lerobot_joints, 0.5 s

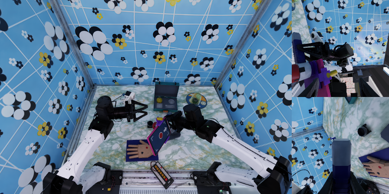R joints 40 66 53 -22 -11 94, 261 -51 224, 50 65 -57, -50 -31 -81, 25. L joints -16 61 50 12 66 -85, 232 76 358, 13 -99 -1, -9 -2 100, 65. Camera -119 67 883, 64 0 -77, 1 -100 0
{"right_j1.pos": 40.2, "right_j2.pos": 65.8, "right_j3.pos": 52.6, "right_j4.pos": -21.7, "right_j5.pos": -10.6, "right_j6.pos": 94.2, "right_grip.pos": 27, "left_j1.pos": -15.9, "left_j2.pos": 60.7, "left_j3.pos": 49.6, "left_j4.pos": 12.0, "left_j5.pos": 65.9, "left_j6.pos": -84.7, "left_grip.pos": 71}

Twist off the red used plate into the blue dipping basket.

{"right_j1.pos": 40.6, "right_j2.pos": 60.6, "right_j3.pos": 48.6, "right_j4.pos": -1.7, "right_j5.pos": -11.4, "right_j6.pos": 89.5, "right_grip.pos": 0, "left_j1.pos": -16.0, "left_j2.pos": 60.9, "left_j3.pos": 49.5, "left_j4.pos": 13.5, "left_j5.pos": 65.1, "left_j6.pos": -84.8, "left_grip.pos": 71}
